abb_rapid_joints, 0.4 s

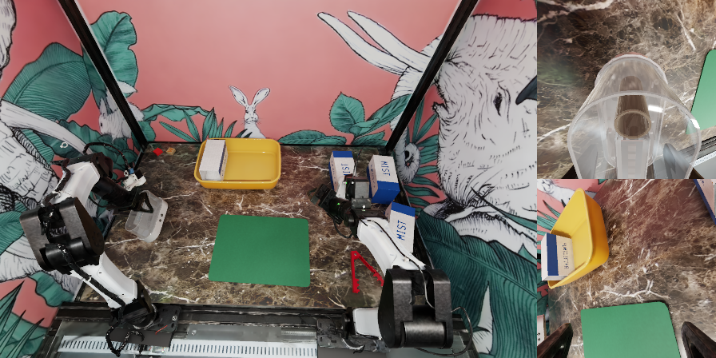R joints 4 79 47 -13 -24 39, 368 -208 147, 61 44 -65, -18 -73 -66, 94. L joints 26 100 80 -75 18 24, 290 384 132, 6 -33 -94, 3 -94 33, 61. Camera -106 -73 878, 60 5 -80, 8 -100 0
T_ROB_R: MoveAbsJ [4.1,79.5,47.4,-13.0,-23.7,38.7], vmax, fine, tool0;
T_ROB_R: g_MoveTo 94.4;
T_ROB_L: MoveAbsJ [26.5,100.0,80.4,-75.4,18.3,24.3], vmax, fine, tool0;
T_ROB_L: g_MoveTo 61.2;

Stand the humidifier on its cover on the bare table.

T_ROB_R: MoveAbsJ [-0.1,93.0,67.0,-31.6,-19.6,20.4], vmax, fine, tool0;
T_ROB_R: g_MoveTo 94.6;
T_ROB_L: MoveAbsJ [32.3,101.8,82.5,-71.7,3.2,29.0], vmax, fine, tool0;
T_ROB_L: g_MoveTo 20.5;
